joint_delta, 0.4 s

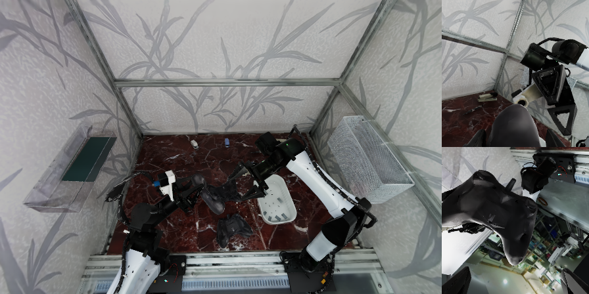R joints 31 98 103 -85 -69 55, 189 -2 337, -43 83 -34, -50 -54 -68, 83. L joints -15 30 25 19 36 -29, 208 138 348, 59 -79 19, -79 -51 33, 54. Camera -82 64 912, 62 -2 -79, -2 -100 0

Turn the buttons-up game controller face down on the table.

R500500500494495500499 L499500507479497500459
